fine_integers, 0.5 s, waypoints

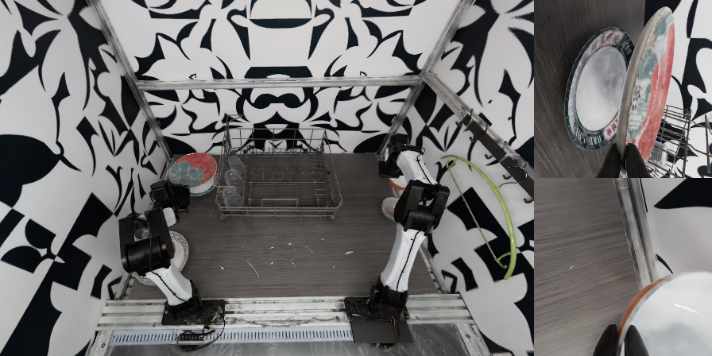R 502 -489 112, 30 -32 -90, -25 -93 25, 5. L 454 401 101, 87 -8 -48, 48 -4 87, 4. Camera -129 63 888, 63 -1 -78, -2 -100 0
50203,-48926,11236,27831,-2909,4940,517,45446,40098,10055,16214,14918,8716,385

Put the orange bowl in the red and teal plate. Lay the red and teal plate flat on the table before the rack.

50258,-48883,11491,27748,-2921,4967,0,45220,40040,10359,16259,14898,8656,0
